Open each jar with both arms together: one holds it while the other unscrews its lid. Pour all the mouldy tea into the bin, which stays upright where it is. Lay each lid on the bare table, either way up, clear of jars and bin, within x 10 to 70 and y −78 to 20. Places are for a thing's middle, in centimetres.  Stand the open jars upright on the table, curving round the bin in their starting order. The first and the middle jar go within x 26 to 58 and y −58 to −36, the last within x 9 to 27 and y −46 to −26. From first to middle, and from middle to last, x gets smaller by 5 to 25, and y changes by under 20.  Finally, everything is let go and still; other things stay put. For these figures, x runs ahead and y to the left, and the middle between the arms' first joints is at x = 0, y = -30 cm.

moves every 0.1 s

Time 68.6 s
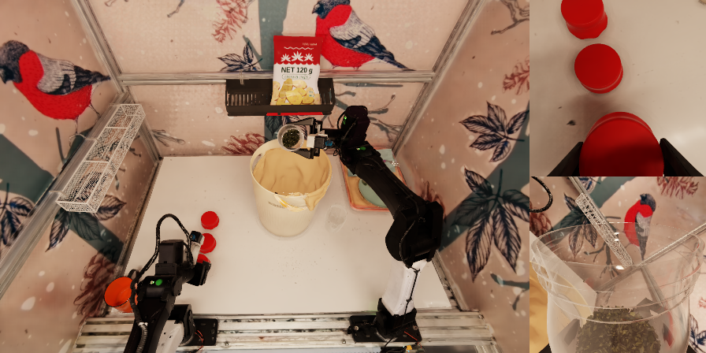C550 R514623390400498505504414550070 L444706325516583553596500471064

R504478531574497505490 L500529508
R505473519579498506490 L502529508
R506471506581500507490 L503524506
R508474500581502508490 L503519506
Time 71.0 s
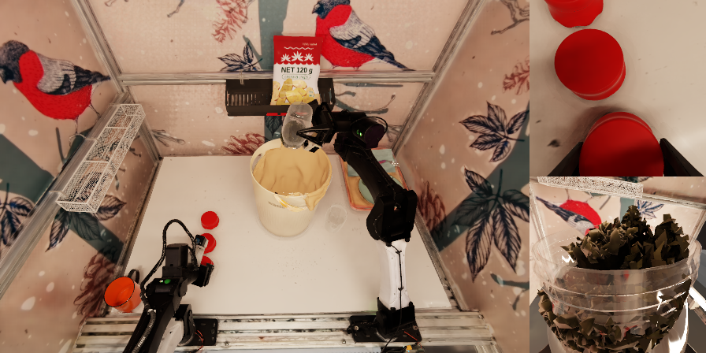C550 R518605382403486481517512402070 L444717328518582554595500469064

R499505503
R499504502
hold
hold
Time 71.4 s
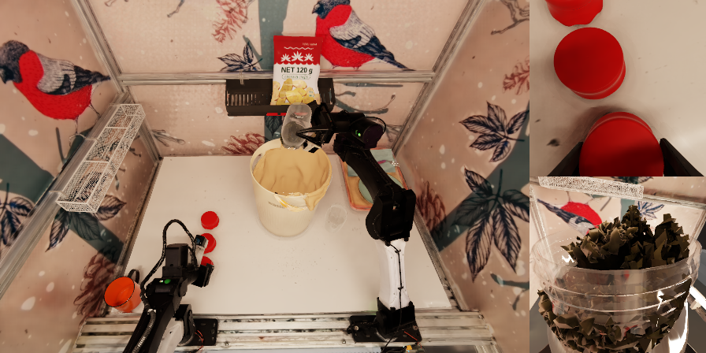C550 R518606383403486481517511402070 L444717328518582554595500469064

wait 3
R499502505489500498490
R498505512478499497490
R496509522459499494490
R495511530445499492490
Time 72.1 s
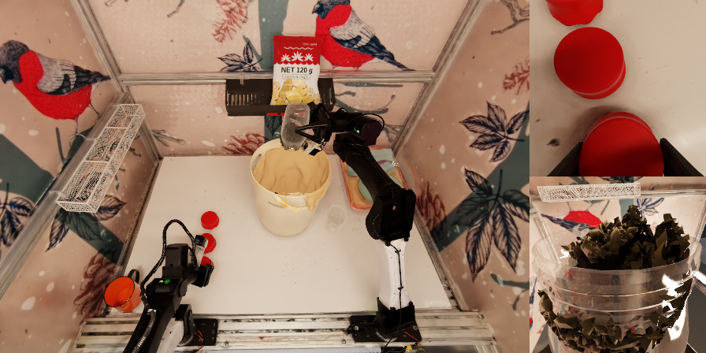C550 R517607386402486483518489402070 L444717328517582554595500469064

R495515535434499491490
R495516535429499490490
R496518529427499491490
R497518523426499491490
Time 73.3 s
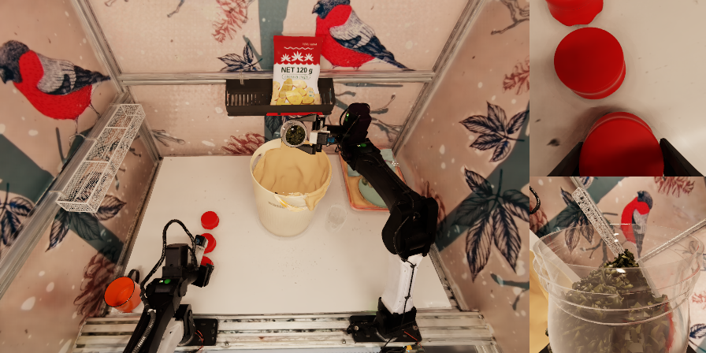C550 R517623393400499507505421562070 L444717328517582554595500469064

R497497459438494500490
R496493461448494501490
R497491469467494502490
R498490476482494501490
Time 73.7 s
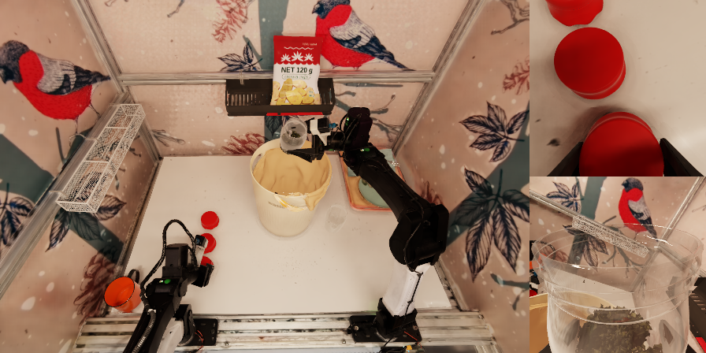C550 R516624386400502507505460592070 L444717328517582554595500469064

R498490487502495501490
R499491494518496501490
R499490503537496501490
R499490512552496500490
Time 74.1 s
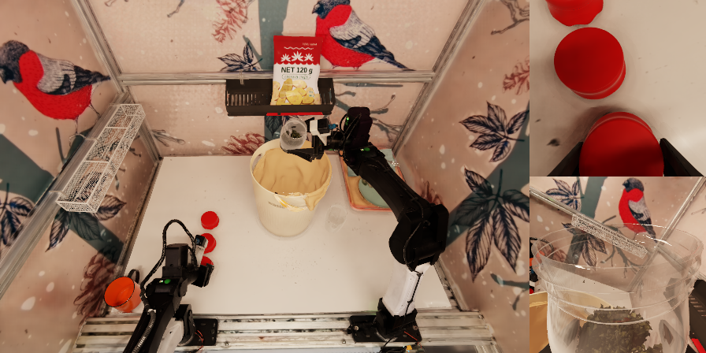C550 R516624388400502507506450586070 L444717328517582554595500469064

R498489516560496501490
R498490514562496501490
R500487509561496502490
R501482506560496503490
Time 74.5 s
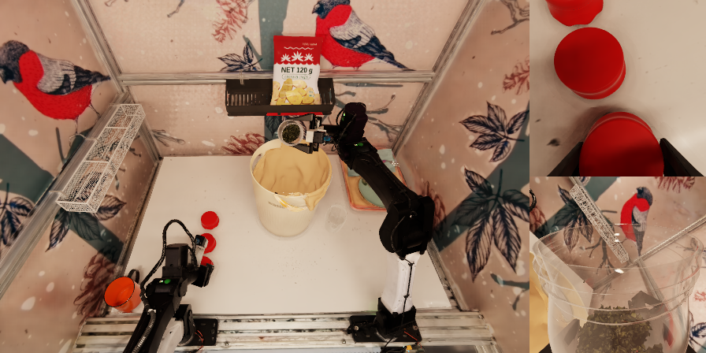C550 R515623396400498508506414550070 L444717328517582554595500469064

R502479502559495503490
R501478499557494503490
R501480497556494502490
R501482495555495502490
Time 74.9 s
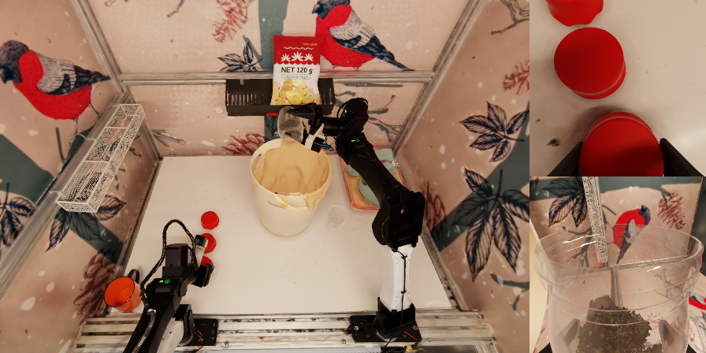C550 R514618400400492505509400503070 L444717328517582554595500469064

R502484491555495502490
R503486488554496503490
R503487484555496503490
R504487481556497503490
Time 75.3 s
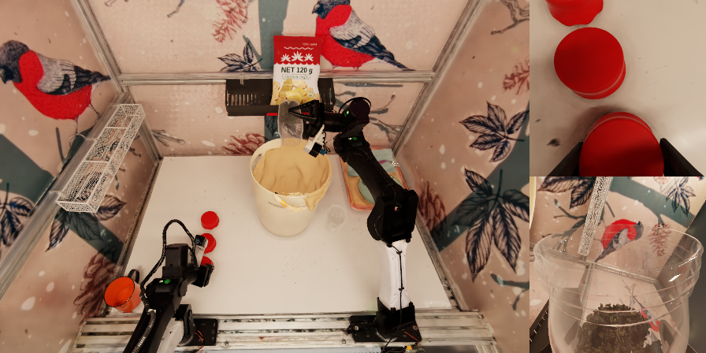C550 R515614399401487499512410458070 L444717328517582554595500469064

R504487477557498503490
R505487473558498504490
R506489470559499504490
R506491468559499504490
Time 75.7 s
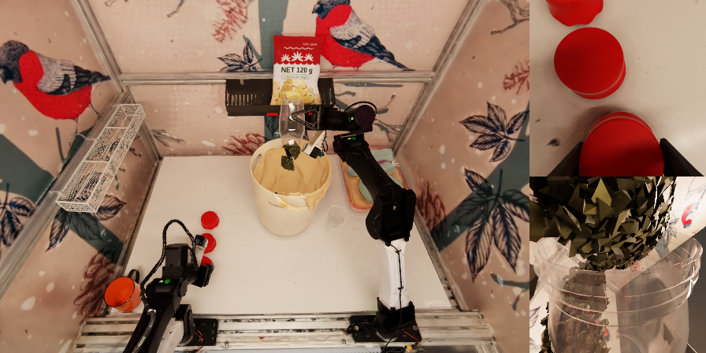C550 R516609394402483492516443419070 L444717328517582554595500469064

R506493466558500504490
R505494466558500504490
R505497469550500504490
R504496472543500503490
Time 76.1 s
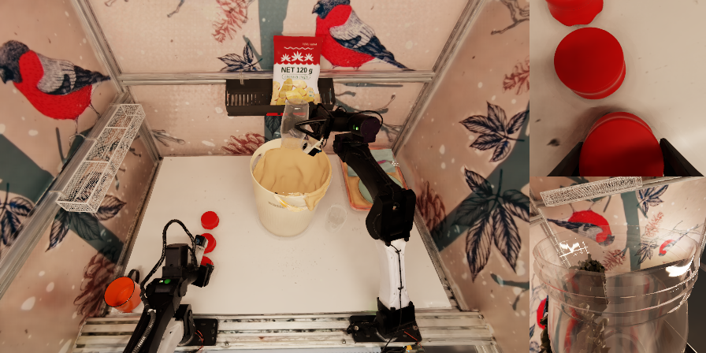C550 R517606387403482485517488402070 L444717328517582554595500469064

R503499479530500501490
R501501486520500499490
R500502490512499498490
R500502492508499498490
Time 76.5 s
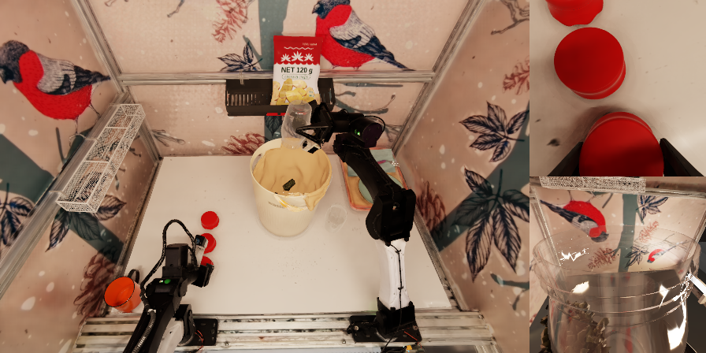C550 R518606384403483483516505401070 L444717328517582554595500469064

R500502492506499498490
R500502493505499497490
R500502495504499497490
R500501496503499498490
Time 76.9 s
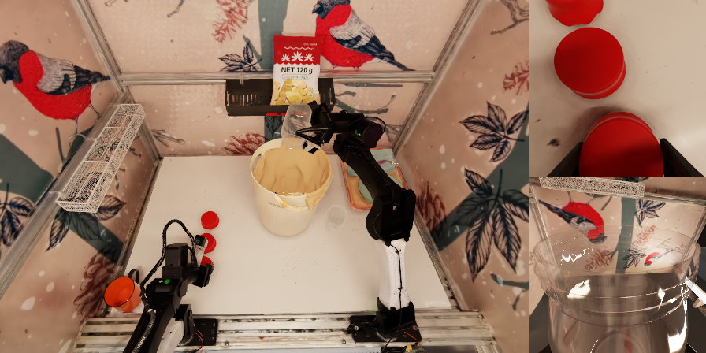C550 R518606383403485482517509402071 L444717328517582554595500469064

R500499496
R500498497
R500497498
R500497499
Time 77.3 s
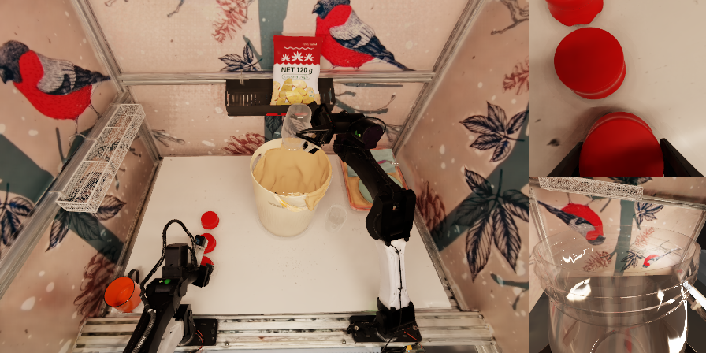C550 R518607383403486481517510402071 L444717328517582554595500469064

R500497499
R500497499
hold
hold
hold
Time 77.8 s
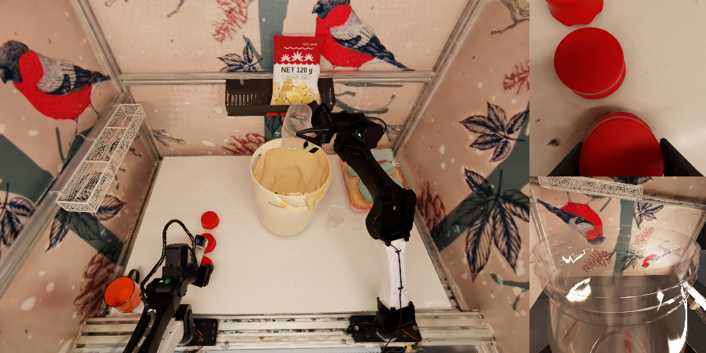C550 R518606382403486481517511402071 L444717328517582554595500469064

R505497487487499498490 L500500500500500500527
R509495474474498496490 L500500500500500500527
R516490453455496493490 L501493502505500499524
R521481436443495492490 L501487503509500498500
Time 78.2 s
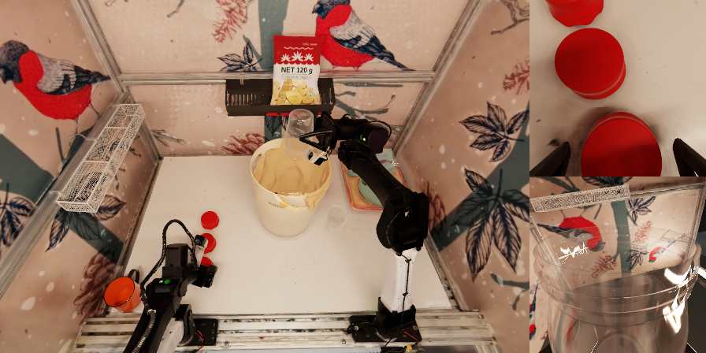C550 R520607374402487483520480404071 L444716328517581556595501470089

R524479431434494491490 L502477503508500497500
R524482434428494490490 L503472501504501497500
R522497445422494489490 L503467495497501498500
R519512453416494489490 L502463491494501499500
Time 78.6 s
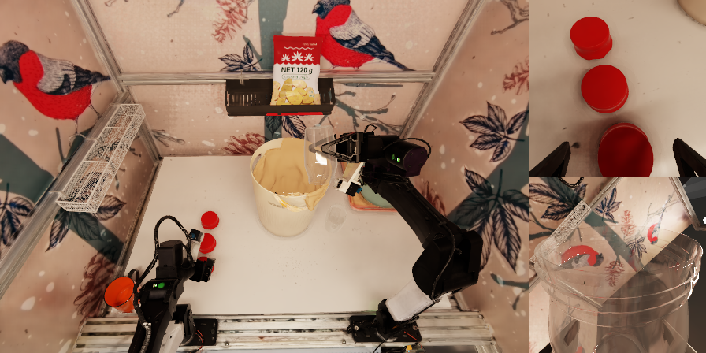C550 R528599348402487485520426435071 L444703331517575564596503471089

R516533461413495489490 L501459486491501500500
R513546466412495490490 L501460482488501501500
R510562476416497491490 L500469480487502501500
R507573485420498493490 L500480480487501501500
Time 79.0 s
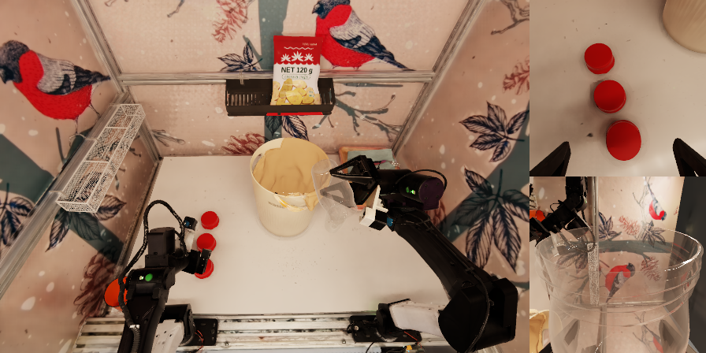C550 R533613332401489490510401507071 L443686330517577562596503471089

R503582495428500494490 L500497482488501501500
R501584502434501495490 L501506485490501500500
R500584505441503496490 L501509490493501500500
R500583504446503496490 L501507493495501500500
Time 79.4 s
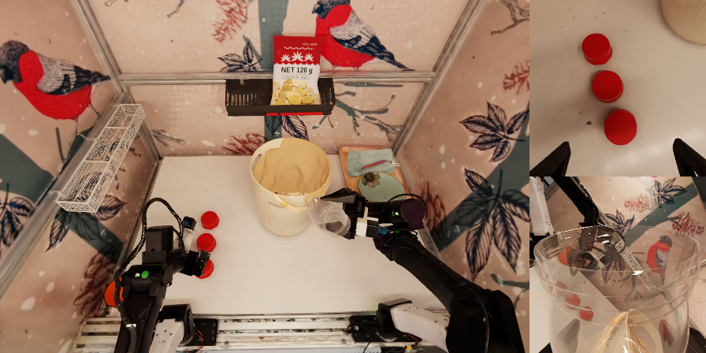C550 R534640330400492496503425566071 L443685327517581556596501471089

R500583503451503495490 L501505496497501500500
R499583503455503495490 L501504497497501500500
R499586507458503494490 L501503498
R499588507461503493490 L501502498
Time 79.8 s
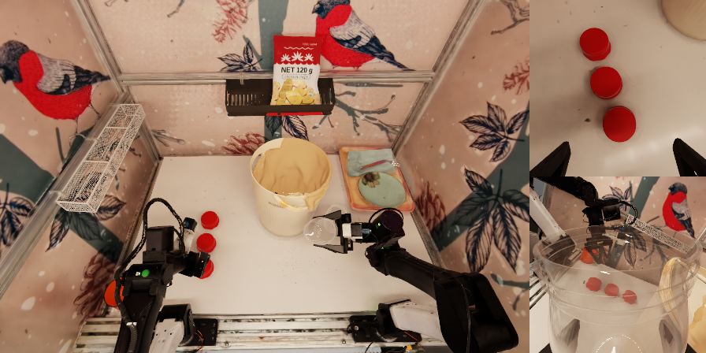C550 R533666331400498501502463593071 L443686326517582554595500470089

R499582507467503492490 L500501499
R498576505473502493490
R499568503480501494490
R499563500484500495490
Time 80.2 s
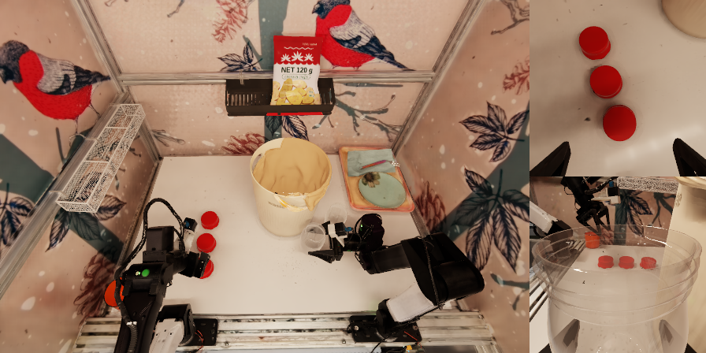C550 R533690335400508505504497600071 L443686326517583554595500470089

R500549498492499497490
R500539497497499498490
R500530496
R500525496504498501490
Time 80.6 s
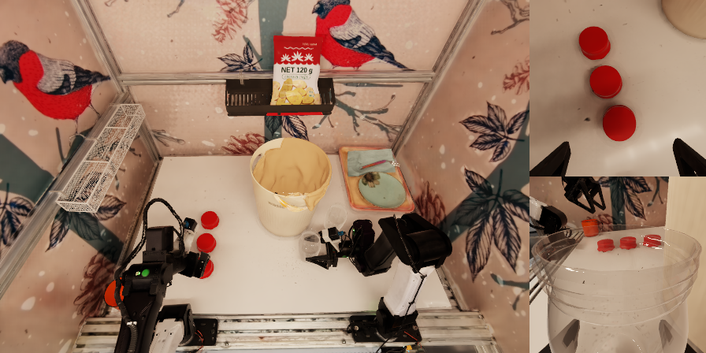C550 R533705336401512505506507600071 L443686326517583554595500470089

R500519496506498501490
R500513497506498502490
R499504496507498502490
R499501495506497502490
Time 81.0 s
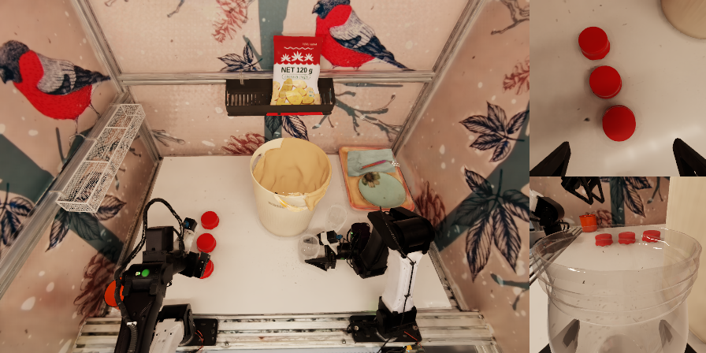C550 R533709336401512505506504600071 L443686326517582554595500470089

R500500494503498501490
R500501493502497501490
R500501492
R500501492
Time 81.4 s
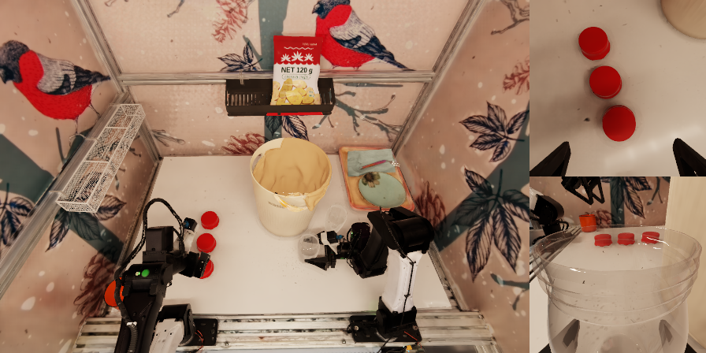C550 R533709337401511506506502600071 L443686326517582554595500470089

R500502492
R500501492
R500501493
R500500495
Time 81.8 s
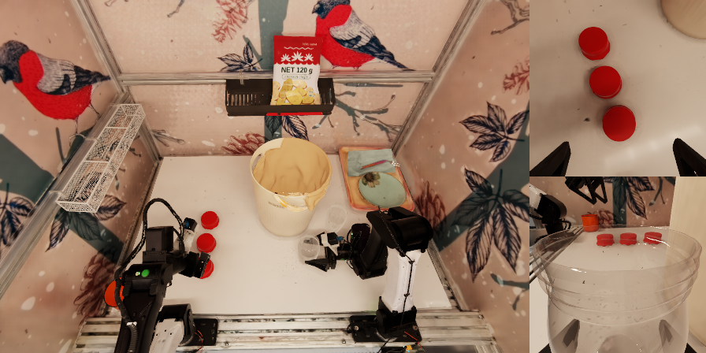C550 R533709336401511504504501600071 L443686326517582554595500470089

R500500497
R500500498
hold
hold
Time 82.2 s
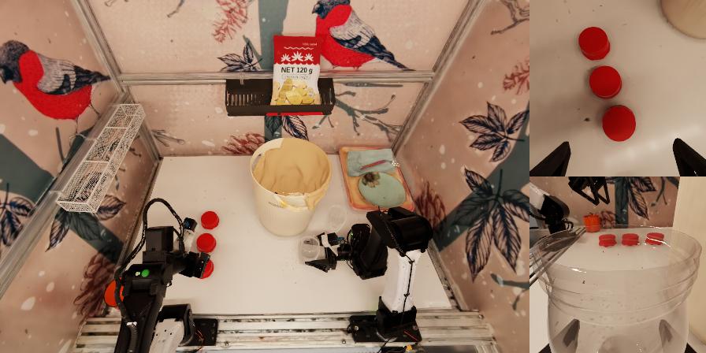C550 R533709335401510503503501600071 L443686326517582554595500470089

hold
hold
R500500500499501500524
R500500500499501500524
R500500501499501500522
